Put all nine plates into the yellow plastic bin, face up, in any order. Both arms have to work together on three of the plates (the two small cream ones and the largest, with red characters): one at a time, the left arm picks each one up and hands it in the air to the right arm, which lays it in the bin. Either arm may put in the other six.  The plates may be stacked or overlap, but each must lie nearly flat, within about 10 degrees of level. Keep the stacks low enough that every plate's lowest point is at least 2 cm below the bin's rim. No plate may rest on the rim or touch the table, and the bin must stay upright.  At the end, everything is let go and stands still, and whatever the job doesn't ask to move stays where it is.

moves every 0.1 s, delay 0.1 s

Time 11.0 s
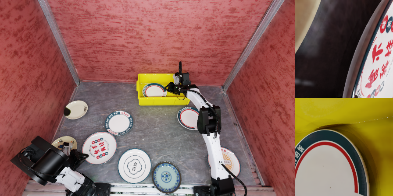C550 R539703446449564558583553515027 L423716326556567548550426545009

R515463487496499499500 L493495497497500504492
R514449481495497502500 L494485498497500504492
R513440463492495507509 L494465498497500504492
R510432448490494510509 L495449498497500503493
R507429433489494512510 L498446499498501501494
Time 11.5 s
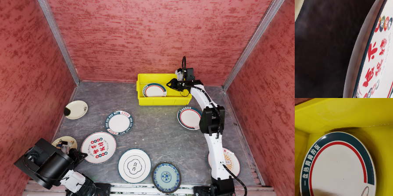C550 R542690442445563554581557517033 L421711326553570548553429546008

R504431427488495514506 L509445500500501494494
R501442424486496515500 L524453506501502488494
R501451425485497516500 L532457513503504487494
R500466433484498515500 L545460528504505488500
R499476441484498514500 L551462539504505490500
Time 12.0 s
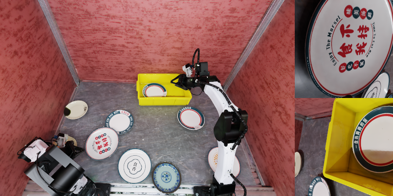C550 R542662419430555546568571518041 L424697328554571544557430542000

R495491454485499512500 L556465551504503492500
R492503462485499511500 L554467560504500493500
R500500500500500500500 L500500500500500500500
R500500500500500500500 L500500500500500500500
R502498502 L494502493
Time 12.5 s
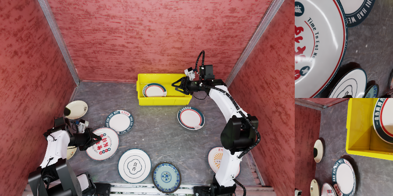C550 R540656408423549540559580514041 L440691339562569538559427536000

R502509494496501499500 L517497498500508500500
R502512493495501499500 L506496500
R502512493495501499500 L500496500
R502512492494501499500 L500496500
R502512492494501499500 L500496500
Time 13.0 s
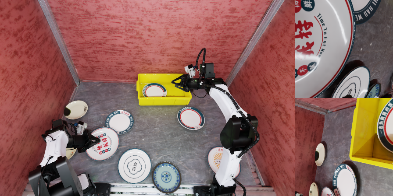C550 R540654409423548542558579517041 L442692338563569535560428534000

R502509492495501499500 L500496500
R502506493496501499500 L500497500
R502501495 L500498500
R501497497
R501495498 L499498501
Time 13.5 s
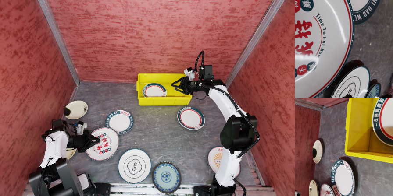C550 R540658408423550539559580513041 L442691338563569535561428534000

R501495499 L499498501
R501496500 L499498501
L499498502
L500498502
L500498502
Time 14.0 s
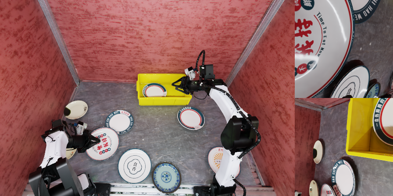C550 R540657407423550540559580513041 L442691338563569535560428535000

hold
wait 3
L491499494501497499514
L483498487501495499508
L470496475502491498517
L465495465502490497510
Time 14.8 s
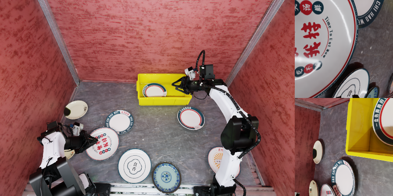C550 R540657407424550540559579513041 L437691336560569540557428538012

L464495460503490497516
L468496458503493496509
L478501463504496496505
L486504469504498496500
L498511480504501496500
